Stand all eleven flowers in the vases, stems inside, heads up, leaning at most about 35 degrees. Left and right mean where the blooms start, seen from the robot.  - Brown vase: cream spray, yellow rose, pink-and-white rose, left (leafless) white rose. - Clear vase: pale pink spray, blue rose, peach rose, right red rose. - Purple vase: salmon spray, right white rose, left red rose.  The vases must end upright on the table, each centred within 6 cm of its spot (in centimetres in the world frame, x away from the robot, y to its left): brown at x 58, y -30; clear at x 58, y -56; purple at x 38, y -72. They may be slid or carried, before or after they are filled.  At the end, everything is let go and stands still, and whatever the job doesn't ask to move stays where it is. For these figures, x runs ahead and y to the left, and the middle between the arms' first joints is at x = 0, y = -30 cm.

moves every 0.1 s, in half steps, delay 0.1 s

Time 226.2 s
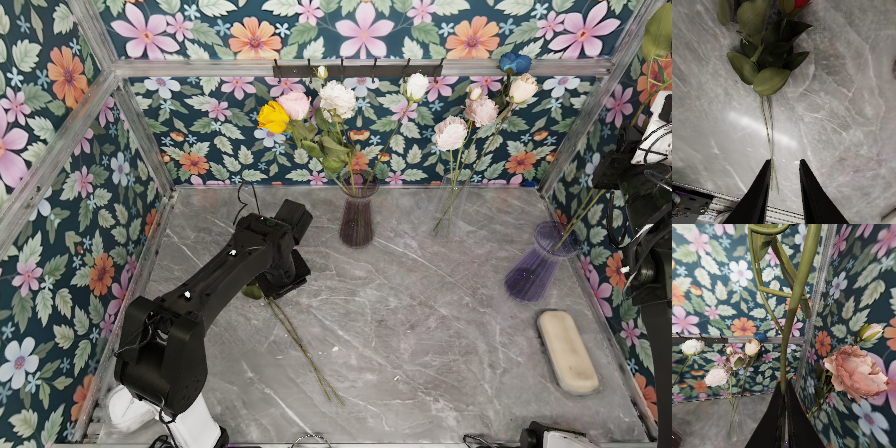C551 R610589369520500598598492480004 L468691359504599511583491555029

R523504530506504500500 L478522471474490505500
R521498525508502500500 L482508470480494505500
R523500525508502500500 L484504471483496505500
R518504527506502500500 L482504473484496507500
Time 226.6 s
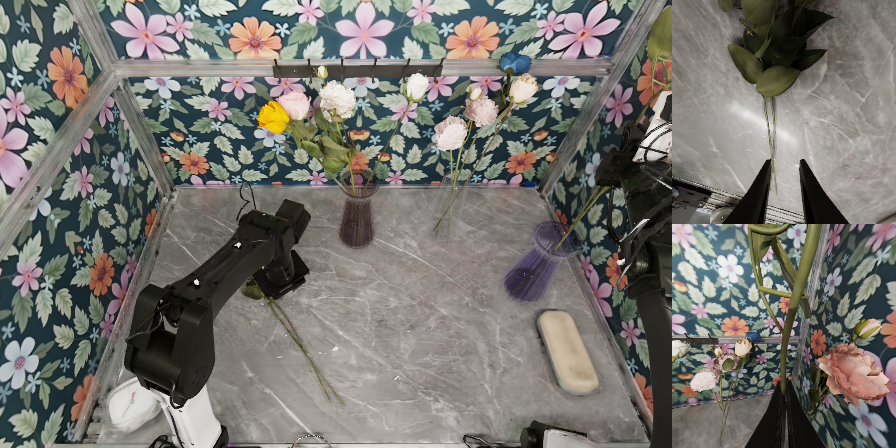C551 R614591371524499597597492476004 L467694359504600505581494558029

R515506527 L482504473484496507500
R513504526 L482504473484496507500
R515504524506500500500 L485504476486496505500
R512504524 L488506481489498505500
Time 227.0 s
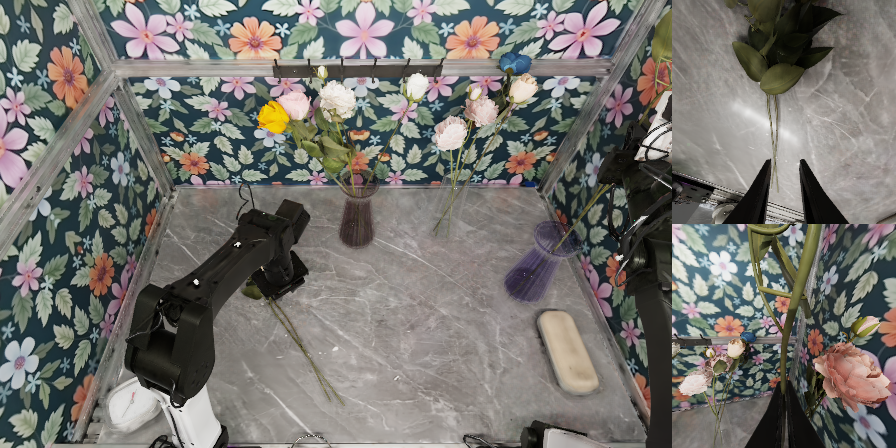C551 R617592373526499597596492474004 L466693357502600502580497560029

R507504521 L492504486491498503500
R504500518 L496502493
R501498516
R500498514
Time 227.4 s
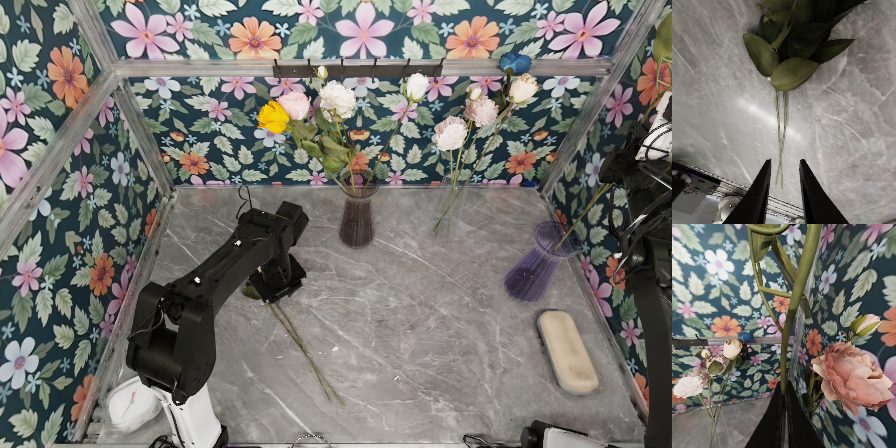C551 R618593374526498596596492474004 L465694355501600498580500560029

R500500514
R500500514
R501502513
R500502508
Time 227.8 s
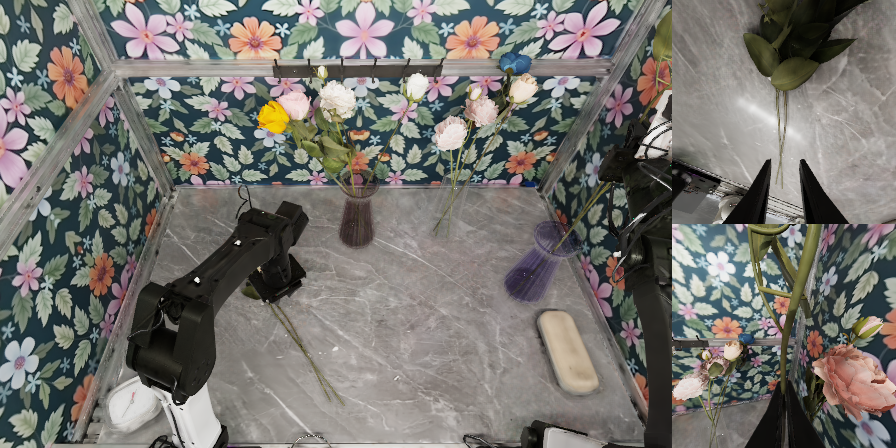C551 R618593375525497597596492475004 L465694355501600498580500560029

hold
hold
hold
hold
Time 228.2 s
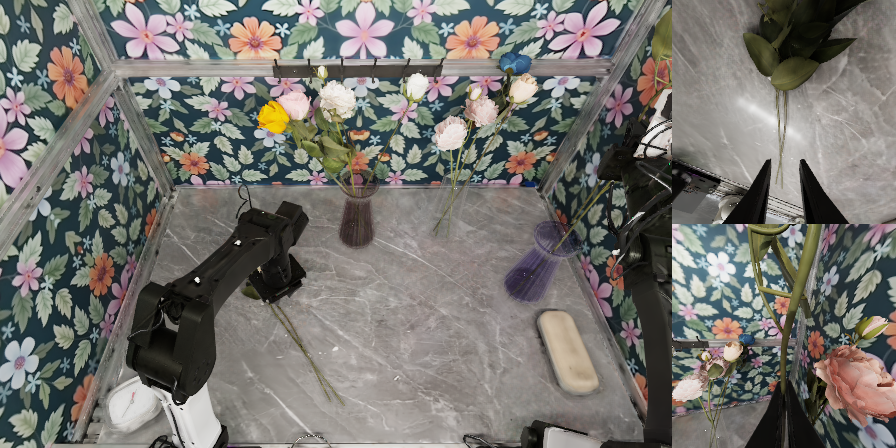C551 R618593376525496597596492475004 L465694355501600498580500560029

hold
hold
R497522491 L498524504503500500494
R496544484 L498550507503500500494
R492564477 L496576507501498501489
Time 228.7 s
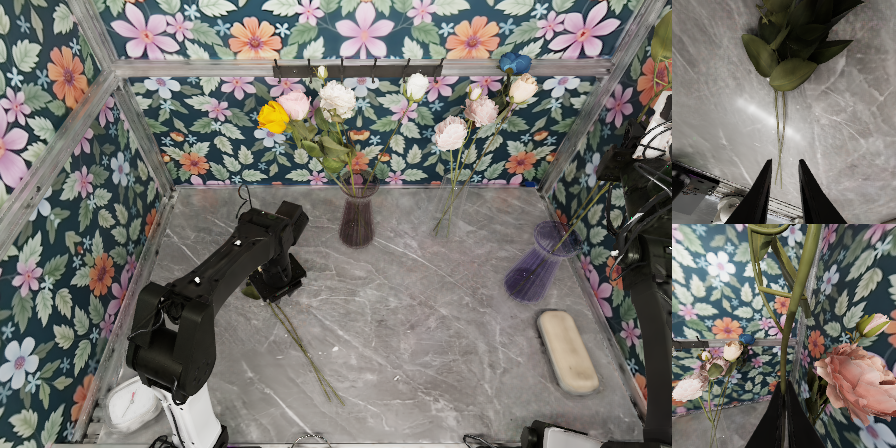C551 R618595376525498597597493475004 L465695356502600499580499560026

R491556470 L494590506500498503489
R489546471510502496500 L497584508501498501491
R488544478511502495500 L498574510
R488546487511502495500 L497560508
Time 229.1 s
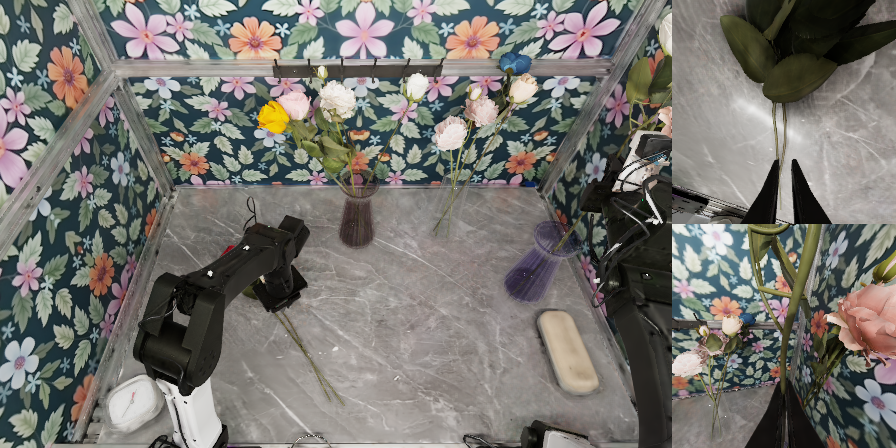C551 R617612373524502597597492476004 L465708356501600498579501561013

R492550491510502493500 L496554507
R496550493510504493500 L496550504
R497552494507504493500 L496550501
R500550500503504494500 L494538497
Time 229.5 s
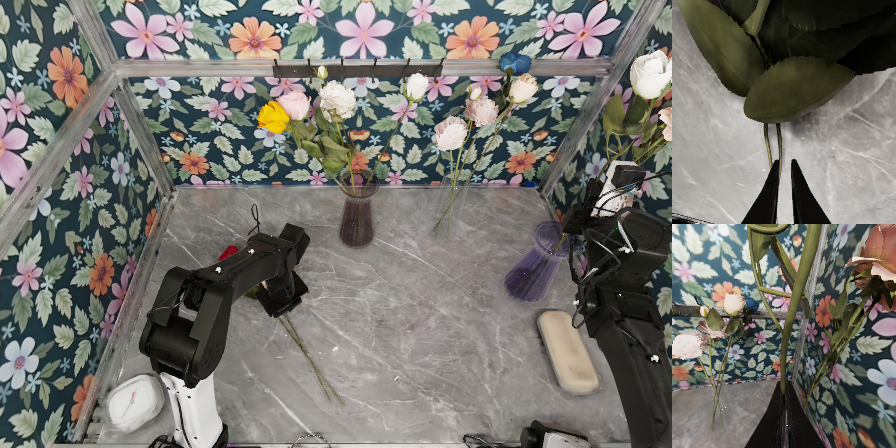C551 R616625374524502597597492477004 L465714358502600499579499561013

R501546504502504496500 L493524496
R505546511499504496500 L493522493
R509554519493504498500 L493522493
R511562523489502500500 L493522493
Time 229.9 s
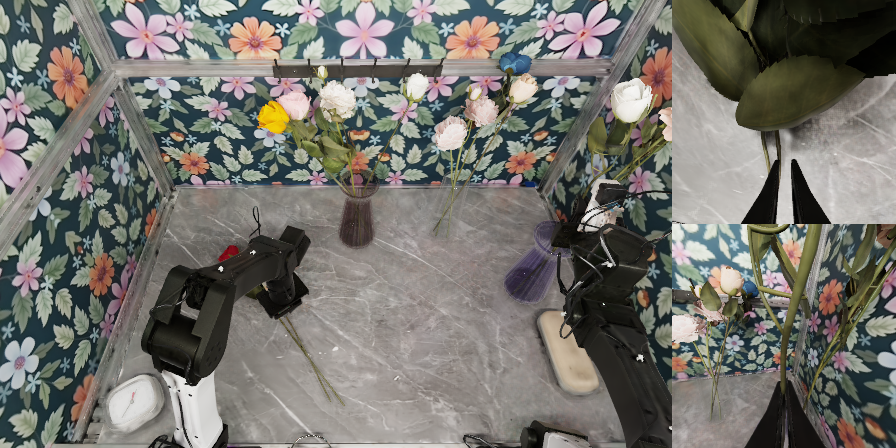C551 R616635375524505597597492477004 L465716358502600499579499561012

R511562523487502501500 L493522493
R508538514493502498500 L493522493
R507534513493502498500 L493522493
R507530513494502500500 L493522493
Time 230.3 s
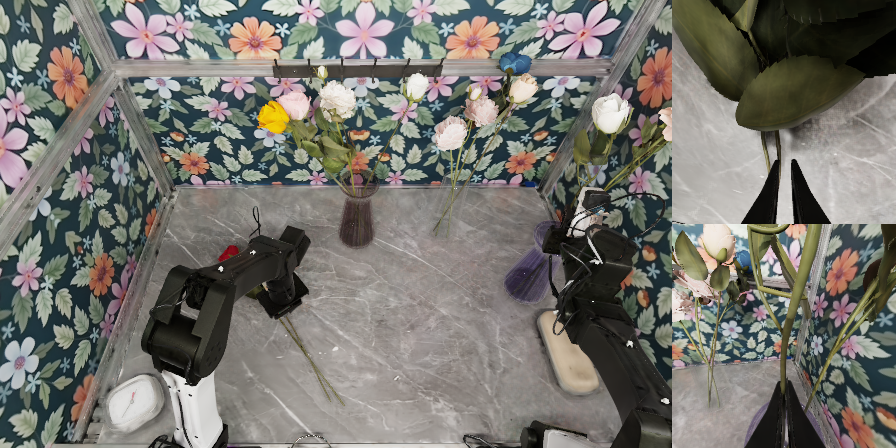C551 R617645378523513596597492477004 L465716358502600499579499561012

R508534514493500498500 L493522493
R507528510494500500500 L493522493
R505524509494500500500 L493522493
R504516507 L493522493
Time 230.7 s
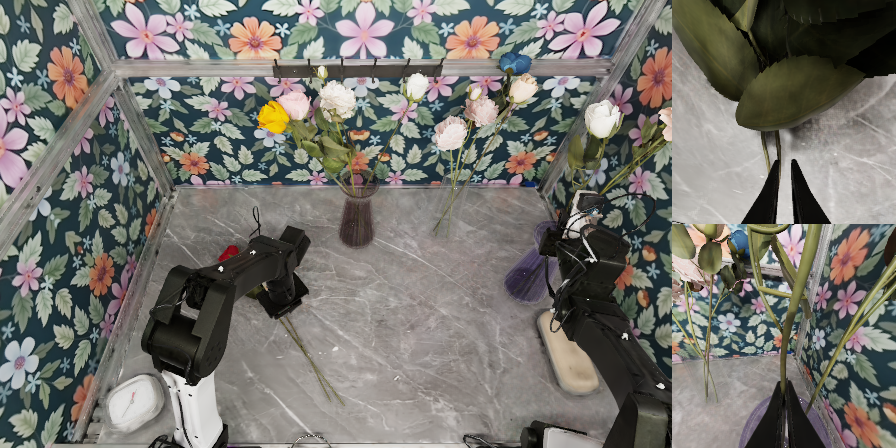C551 R618651380524517596597492477004 L465716358502600499579499561012

R503518509496500498500 L493522493
R504520507 L493522493
R503518506 L493522493
R503518506497500500500 L493522493
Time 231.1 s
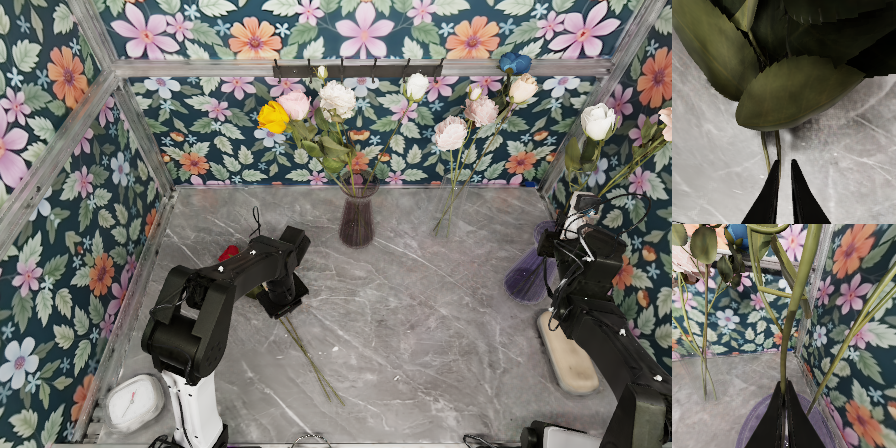C551 R618654381524519595597492477004 L465716358502600499579499561012

R504516507 L493522493
R503510506497500500500 L493522493
R503506503 L493522493
L493522493
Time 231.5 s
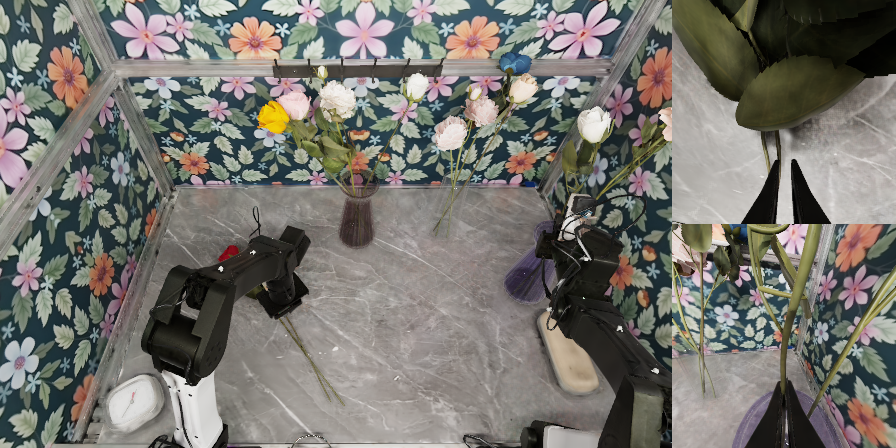C551 R618656382524520595597492478004 L465716358502600499579499561012

L493522493
L493520493
L493522493
L493522493
L493522493
L493522493
L493520493
L493522493
L493522493
R500498500499500499527 L493508493
R500498500499500499527 L492496491
R500498500499500499517 L492492491
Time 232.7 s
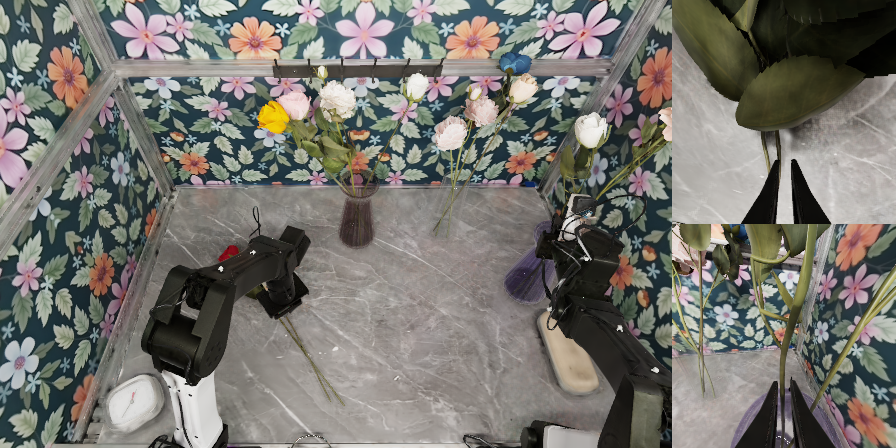C551 R619656382523521595597492478021 L465716358502600499579499561012

L493490493
L493488493
L492490494
L492494494
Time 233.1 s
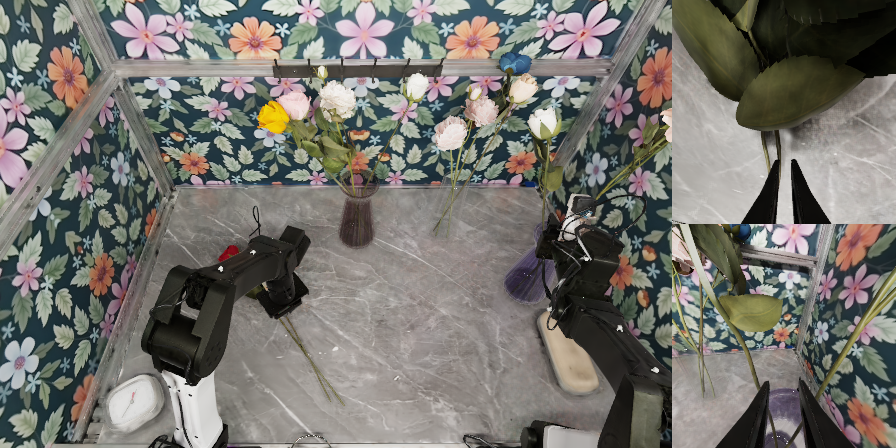C551 R619656382523521595597492478030 L465716358502600499579499561012

L493500493
L494504494
R500496500 L494508494
R501494501 L494514494
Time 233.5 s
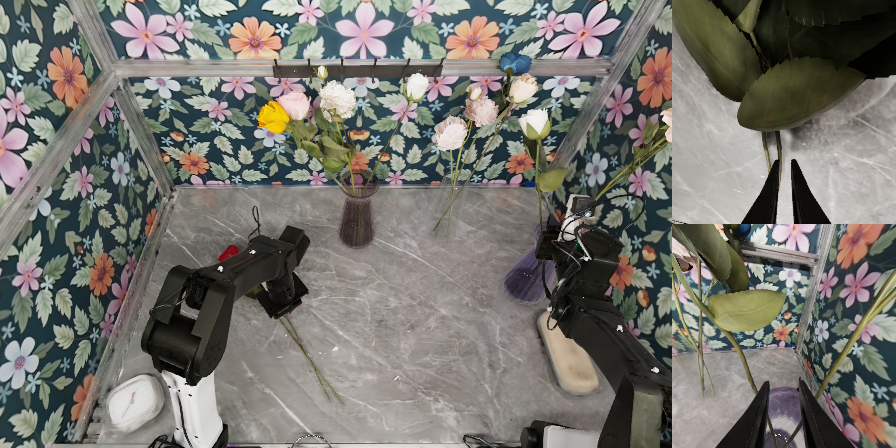C551 R619657382523522595597492478030 L465716358502600499579499562012

R501494501 L494520494
R501494501 L493522493
L495522491
L495522491
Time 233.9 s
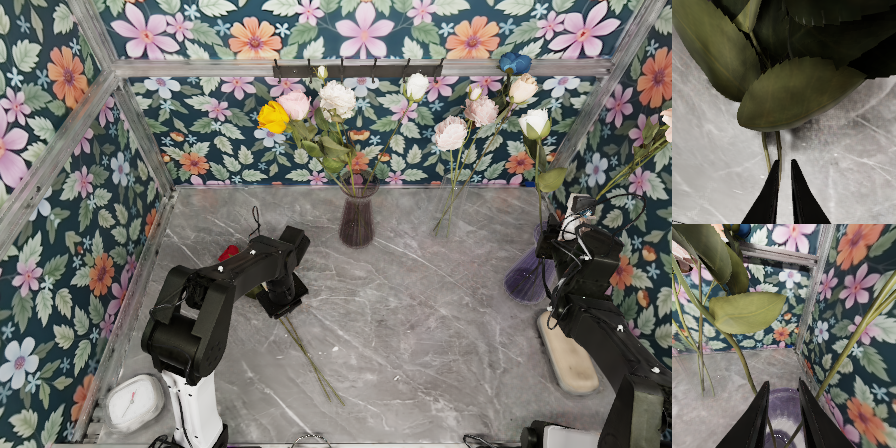C551 R619656382524521595597492478030 L465716358502600499579499562012

L492522491
L493520493
L495520491
L493520490
L493520493
L493520493
L495486491500502503511
L493452493500502503511
L482418504501500504507
L473388515506498506500
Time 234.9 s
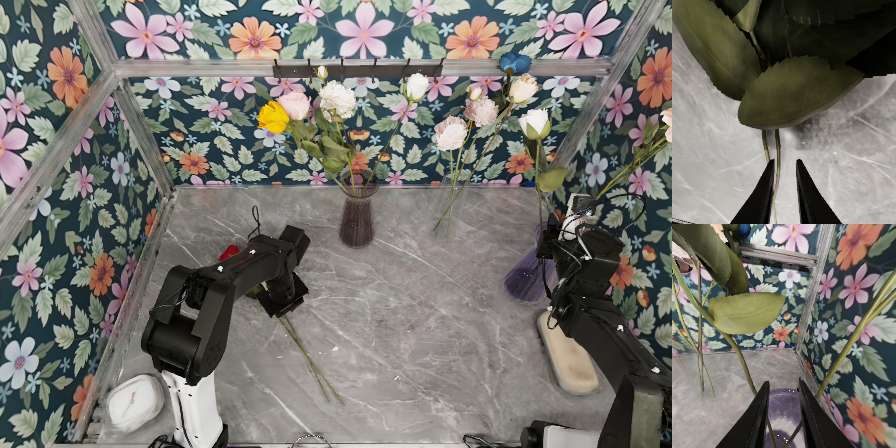C551 R619656382524521595597492478030 L465714358502600499579500562023

L454402533510496507500
L438434537508494512500
L427470539507494516500
L424490545505496517500
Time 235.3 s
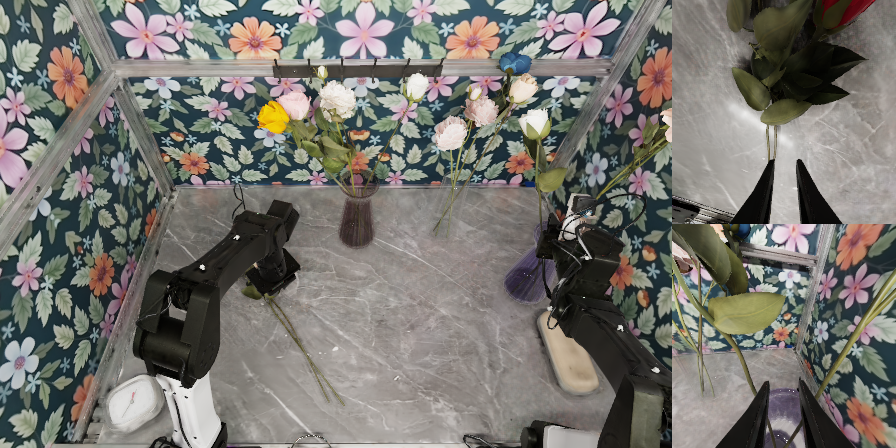C551 R619656382524521595597492478030 L458700367501600506574495567023

L428502552505498517500
L429506559507498519500
L432508562508498517500
L435510565511498517500
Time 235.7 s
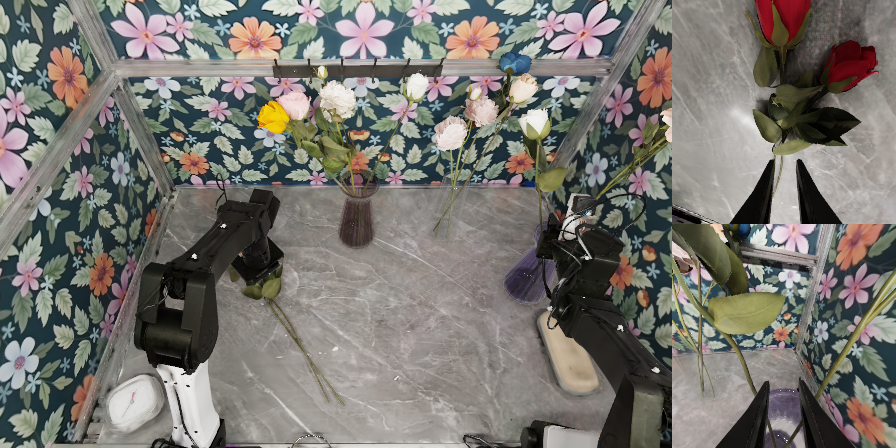C551 R619656382524521595597492478030 L448701375495600507571498571023

L446530551510500513500
L459544539508502512500
L477540525507504510500
L486544514503506509500
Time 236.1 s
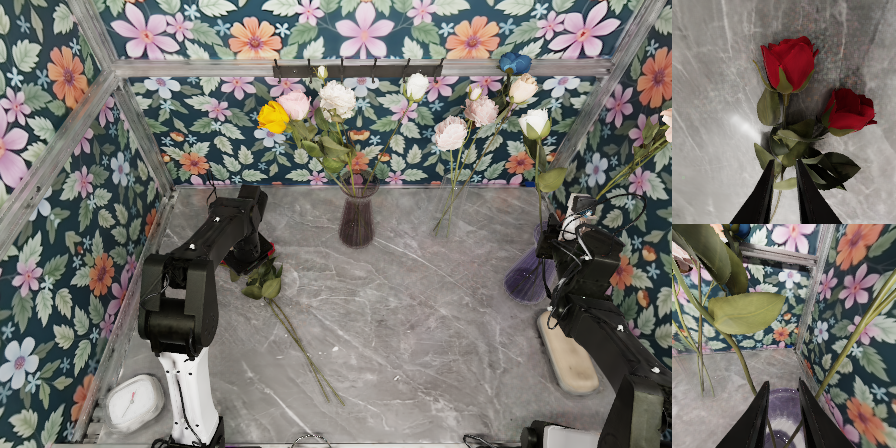C551 R619656382524521595597492478030 L442706382492599511569498573023

L487546507501506507500
L487540504501506507500
L486538502501504507500
L486532502501504507500
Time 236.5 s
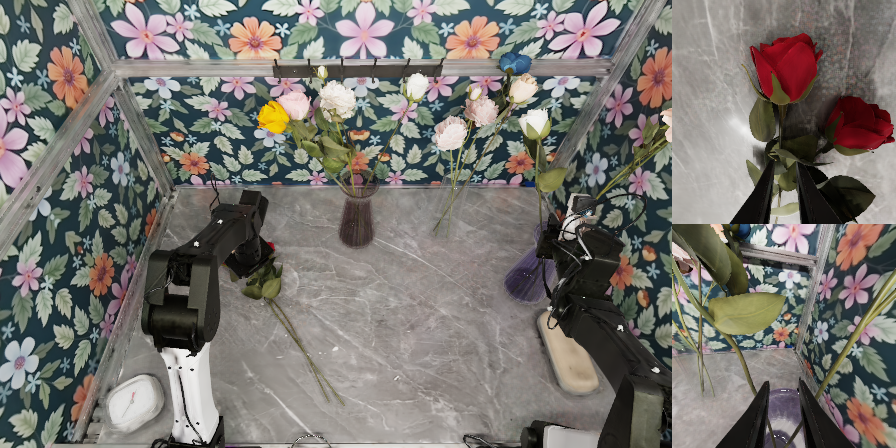C551 R619656382524521595597492478030 L441710383492599511569498572023

L486530502501504507500
L486526500498504507500
L487526498498504507500
L487526498498504507500
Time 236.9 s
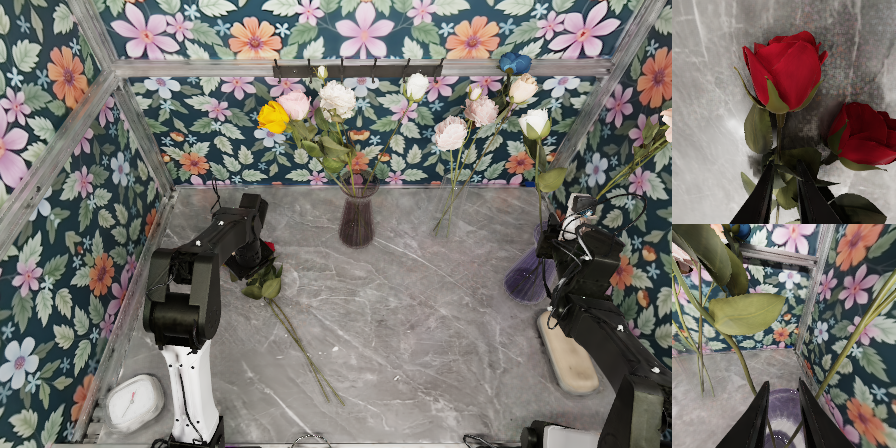C551 R619656382524521595597492478030 L441713384492599512569497572023

L487526498498504507500
L486528497498504507500
L486524494498504507500
L487518493498504507500
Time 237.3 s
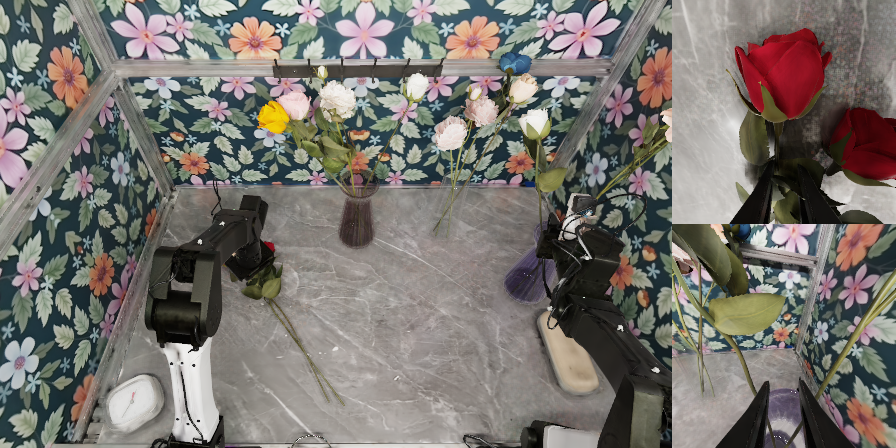C551 R619656382524521595597492478030 L440716384491599512569497572023

L490514493498504507500
L490512493498506507500
L490512493498504507500
L489512491498504507500
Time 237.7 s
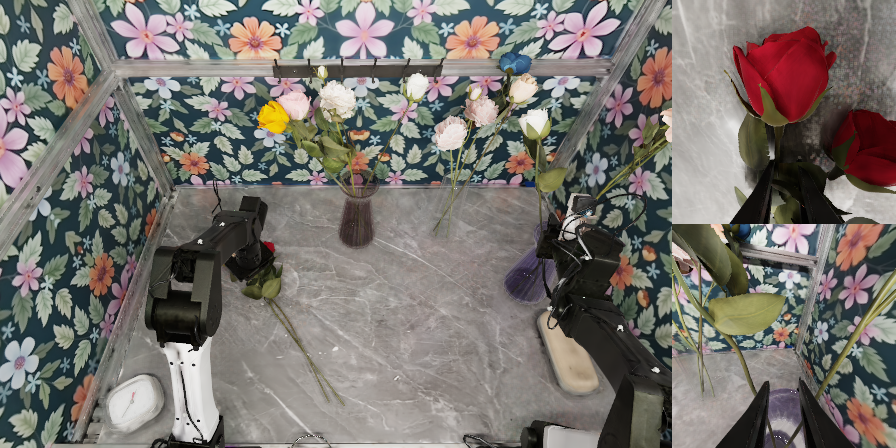C551 R619656382524521595597492478030 L440716384491599512569497572023

L490508493498504507500
L494504497
hold
hold
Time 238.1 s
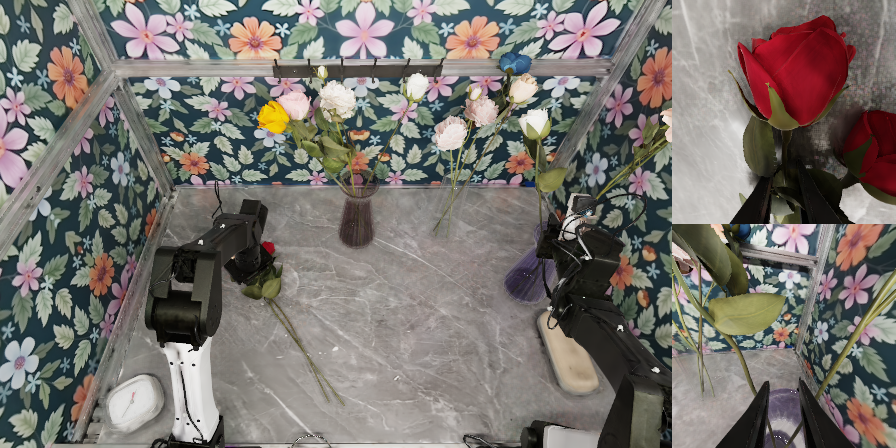C551 R619656382524521595597492478030 L439718383489599511570500571023

hold
hold
hold
L501500499499500499494
L501500499500500497494
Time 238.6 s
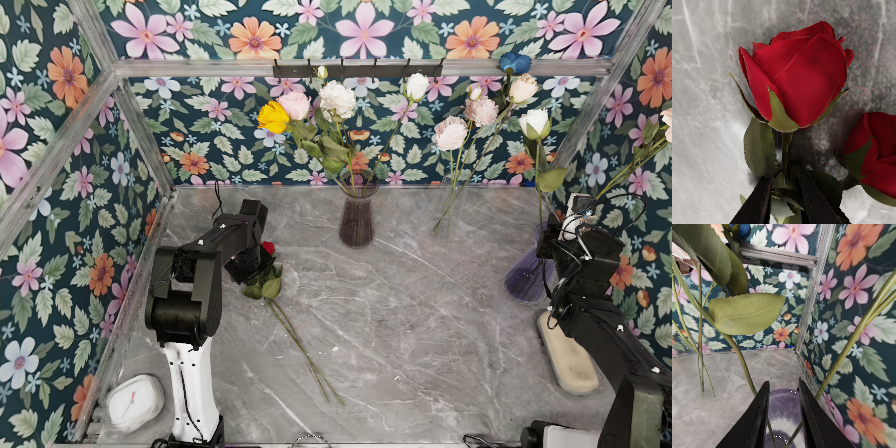C551 R619656382524521595597492478030 L439718384488599512571500571022

L501500499500500497489
L501500499499500499490
L501498501501500499492
L501496501501500499495
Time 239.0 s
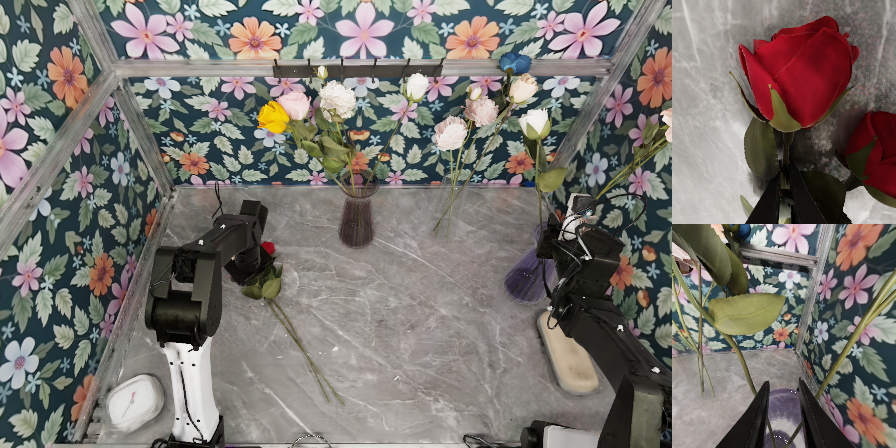C551 R619656382524521595597492478030 L439718383488599511571500571007

L501498501501500499495
hold
hold
hold
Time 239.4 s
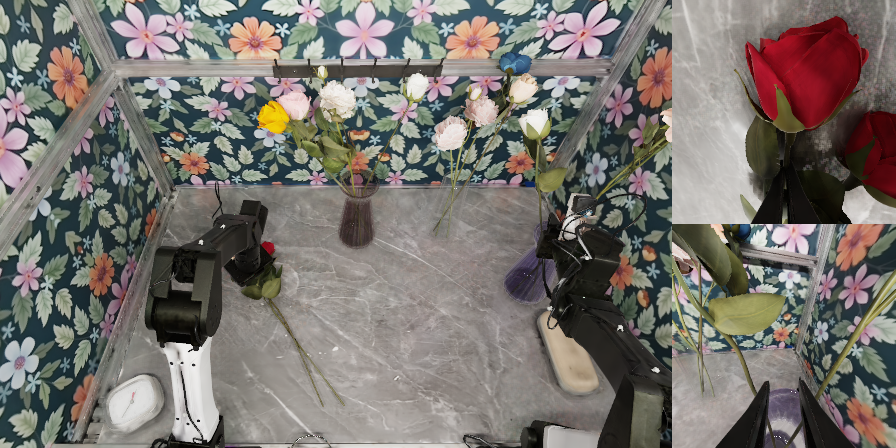C551 R619656382524521595597492478030 L439718383488599512571500571003

hold
L501498501501500499504
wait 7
R500500500500500500517 L501468501504500504500
R499500499500500500517 L501438501508500509500
R499500499500500500509 L500428503510500510500
R495498480 L497406503514498514500
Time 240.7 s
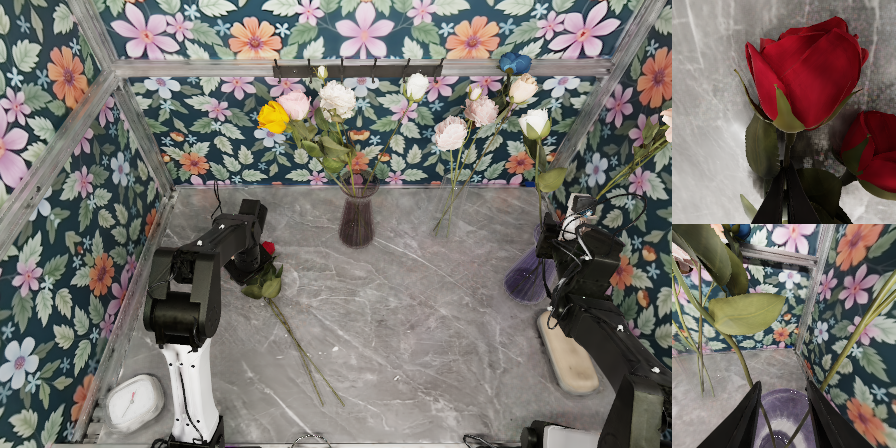C551 R619656382524521595597492478046 L439716384488598513571499571003

R490496460 L497396503515500519500
R487494446 L500396503516500520500
R483504436 L506390500521502522500
R483520436493500501500 L509390497522502523500
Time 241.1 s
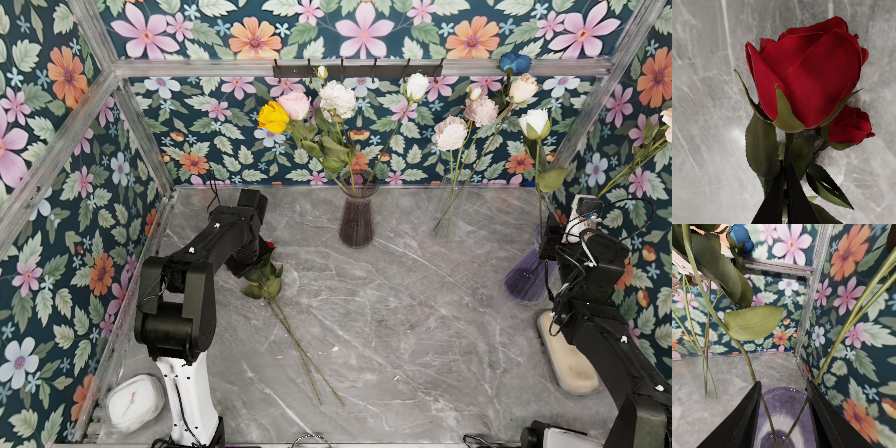C551 R617651377524516596597492477046 L440702383483596521572497569004

R485532437489500503500 L514388495523504525500
R480536439487496504500 L521390493526506525500
R475532441487492504500 L527390491526508525500
R470532443489490505500 L530390488529510525500
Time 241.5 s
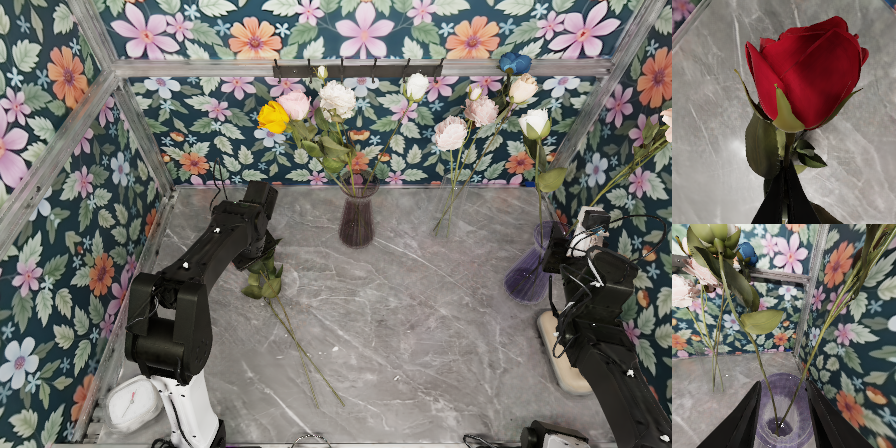C551 R615649369523514596597492478046 L444690382478593531576496565004

R477538458486492505500 L517418492522506520500
R468542469486486505500 L517420492524506519500
R458542476486478508500 L520420489523508522500
R447538473487472510500 L529410484526510525500
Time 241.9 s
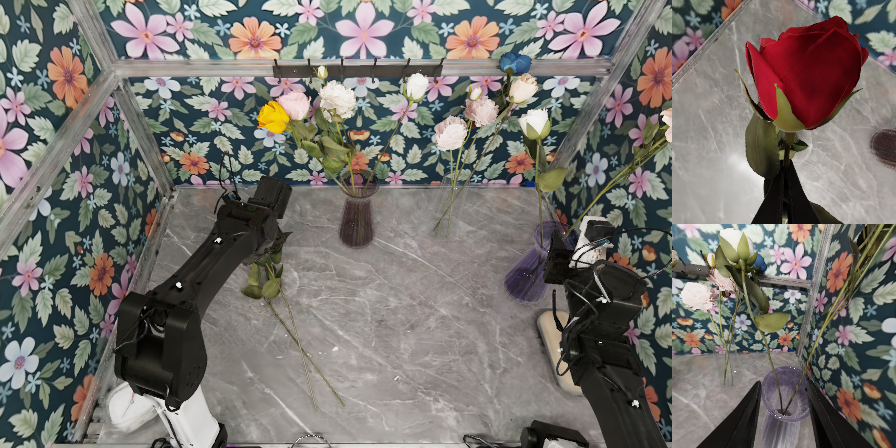C551 R612647363518513597598492483046 L449679380475587543580494559004

R458534476488478508500 L523426486522508520500
R454532483488476508500 L519426488522508520500
R448536489490472510500 L517422489523508522500
R441532490488466511500 L526412487528512523500
